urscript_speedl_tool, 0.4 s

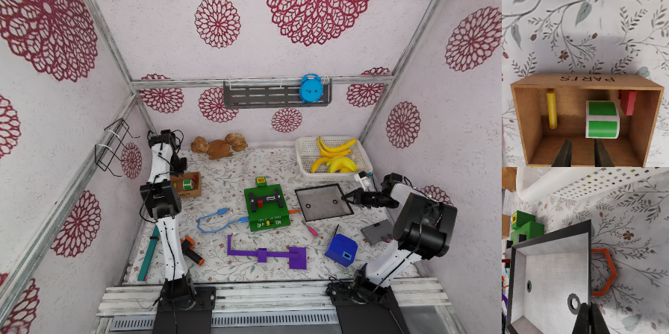R 400 790 478, -64 64 42, 74 66 12, 2. L -353 778 613, -3 99 13, 99 2 14, 21. Camera 881, -1 77 64, 100 2 0

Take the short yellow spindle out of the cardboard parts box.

speedl(in_tool([0.000, 0.000, 0.000, 0.00, 0.00, 0.00]), a=5) # right
rq_move(255) # right
speedl(in_tool([-0.016, -0.045, 0.020, 0.04, -0.10, 0.02]), a=5) # left
rq_move(199) # left
